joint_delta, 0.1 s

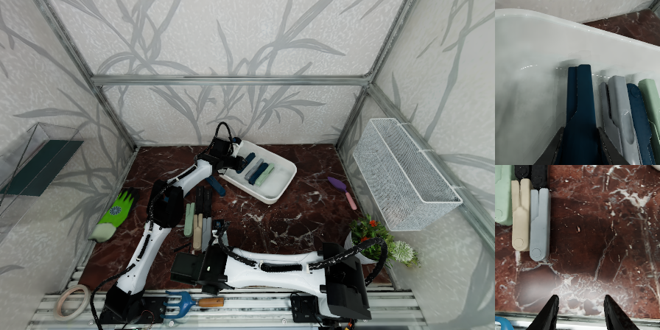R joints 81 99 79 -63 29 75, 136 14 127, 49 2 -87, 7 -100 2, 41. L joints -26 154 134 -21 20 -9, 591 -41 48, 49 -61 -62, -54 -77 33, 30. Camera -47 -60 795, 64 0 -77, -1 -100 0

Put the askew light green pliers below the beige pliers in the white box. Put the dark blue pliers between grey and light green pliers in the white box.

R500500500500500500501 L487497479517503493494
